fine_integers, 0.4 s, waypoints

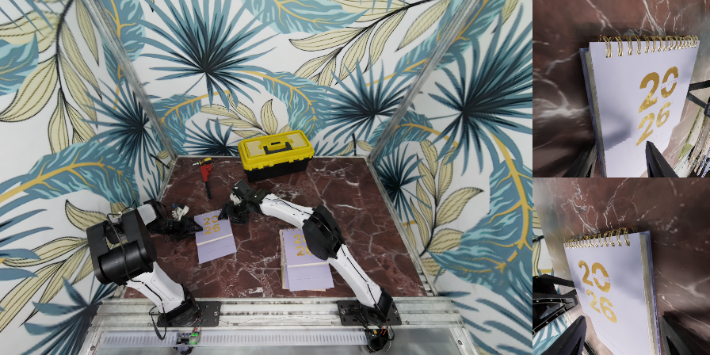R 331 219 35, -7 69 -72, 6 -72 -69, 68. L 283 340 27, 19 -60 -78, 23 -74 63, 46. Camera -35 58 797, 62 -2 -78, -1 -100 1
33112,21863,3513,-23732,-1043,527,6783,28259,34050,2673,24360,3701,1302,4629

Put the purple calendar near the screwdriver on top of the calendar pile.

31100,21984,3124,-23988,-1222,1130,6824,28130,32418,3811,24070,3355,1264,4722
